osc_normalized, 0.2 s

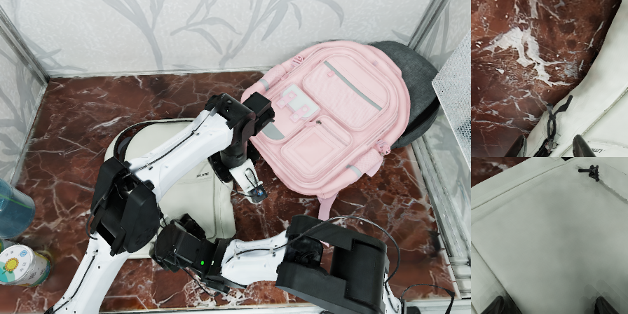R 213 145 29, 51 59 -63, 75 -67 -2, 72. L 343 -23 70, 0 1 -100, -50 87 0, 36. Camera -7 -26 789, 48 0 -87, -4 -100 -2

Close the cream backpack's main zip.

[0.000, 0.000, 0.000, 0.000, 0.000, 0.000, -0.56, -0.002, -0.001, 0.001, 0.000, 0.000, 0.000, 0.22]
